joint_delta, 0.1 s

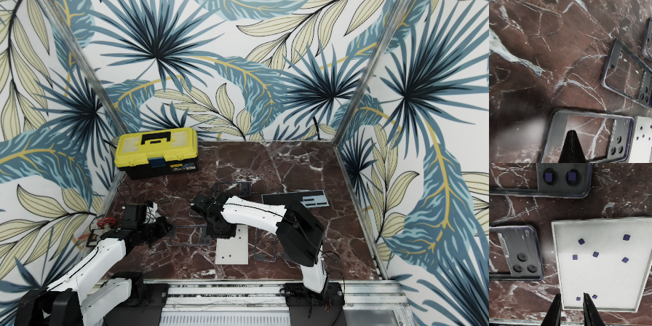R joints 60 110 83 -59 1 63, 189 21 68, 4 7 -100, -6 -100 -7, 20. L joints -3 58 20 -21 19 -32, 229 235 44, 47 -36 -81, 25 -82 51, 0. Camera -110 -61 878, 62 -1 -78, -1 -100 0

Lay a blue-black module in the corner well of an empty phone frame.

R581443409558497635501 L500511487509500500500
